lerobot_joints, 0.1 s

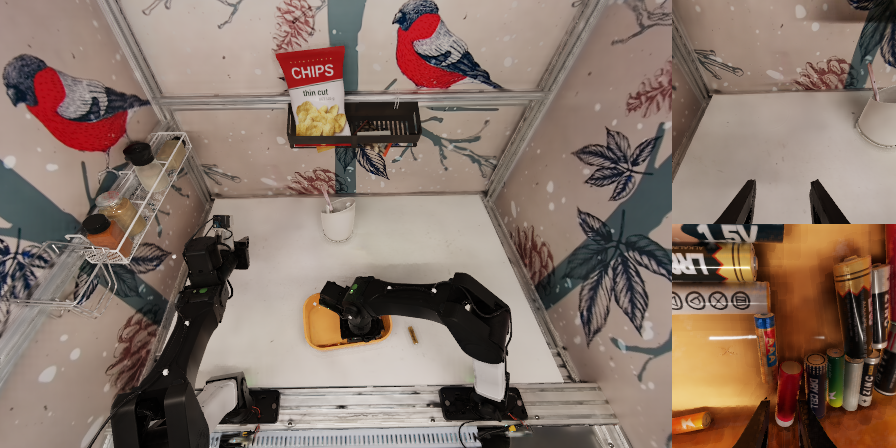R joints 62 113 75 -56 1 58, 165 -7 21, -3 -6 -100, 5 -100 6, 19. L joints 9 63 37 3 12 4, 366 323 213, 92 -6 -39, -6 -100 1, 37. Camera -109 55 858, 63 0 -77, -1 -100 -1
{"right_j1.pos": 62.0, "right_j2.pos": 112.9, "right_j3.pos": 74.7, "right_j4.pos": -55.6, "right_j5.pos": 0.9, "right_j6.pos": 57.7, "right_grip.pos": 21, "left_j1.pos": 8.7, "left_j2.pos": 62.8, "left_j3.pos": 36.7, "left_j4.pos": 3.2, "left_j5.pos": 11.7, "left_j6.pos": 3.5, "left_grip.pos": 43}

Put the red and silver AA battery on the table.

{"right_j1.pos": 62.2, "right_j2.pos": 114.0, "right_j3.pos": 74.4, "right_j4.pos": -54.9, "right_j5.pos": 1.6, "right_j6.pos": 58.1, "right_grip.pos": 21, "left_j1.pos": 8.7, "left_j2.pos": 62.8, "left_j3.pos": 36.7, "left_j4.pos": 3.2, "left_j5.pos": 11.7, "left_j6.pos": 3.5, "left_grip.pos": 43}
